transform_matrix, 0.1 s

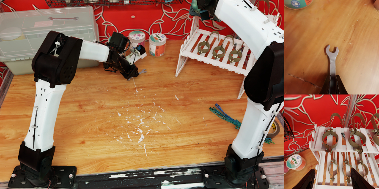R 471 -243 327, 78 -38 -51, -43 -90 1, 61. L 472 21 14, 35 -52 -78, -82 -57 1, 9. Camera -254 -4 708, 65 -1 -76, 0 -100 1
right matrix: 0.462 -0.429 0.776 0.471 -0.208 -0.903 -0.376 -0.243 0.862 0.012 -0.507 0.327; gripper: 0.061
left matrix: 0.454 -0.820 0.350 0.472 -0.637 -0.573 -0.516 0.021 0.623 0.011 -0.782 0.014; gripper: 0.009

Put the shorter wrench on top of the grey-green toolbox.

right matrix: 0.464 -0.429 0.775 0.470 -0.207 -0.903 -0.376 -0.243 0.862 0.014 -0.508 0.327; gripper: 0.060
left matrix: 0.499 -0.765 0.407 0.458 -0.590 -0.644 -0.486 0.059 0.634 0.002 -0.773 0.076; gripper: 0.000
